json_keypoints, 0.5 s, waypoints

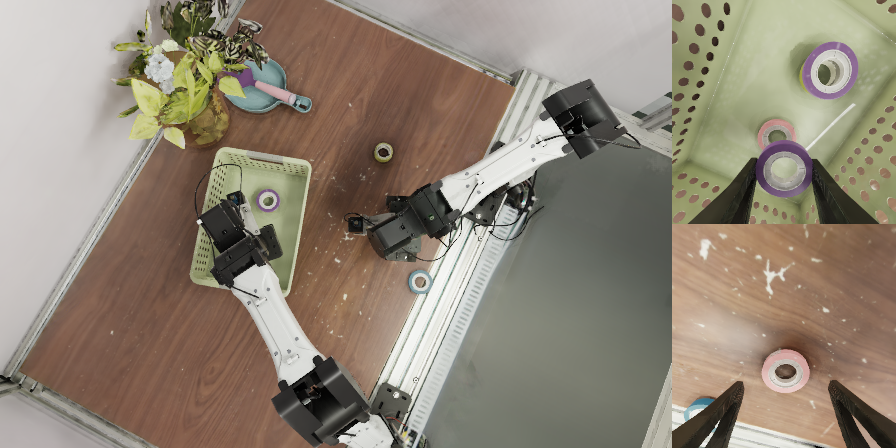R 160 -93 35, 15 5 -99, 41 -91 1, 85. L 412 67 59, 17 -18 -97, -70 -72 2, 54. Camera 213 79 942, 8 -14 -99, -89 -45 0
{"right": {"points": [142.8, -99.1, 153.5, 138.5, -45.0, 34.4, 181.8, -140.2, 35.5]}, "left": {"points": [392.0, 88.9, 175.4, 386.1, 40.5, 59.7, 437.6, 93.3, 58.5]}}

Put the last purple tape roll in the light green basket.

{"right": {"points": [140.3, -99.8, 132.4, 140.6, -43.4, 14.2, 181.6, -140.1, 14.8]}, "left": {"points": [399.9, 90.3, 150.8, 411.2, 54.7, 35.5, 434.9, 78.4, 35.4]}}
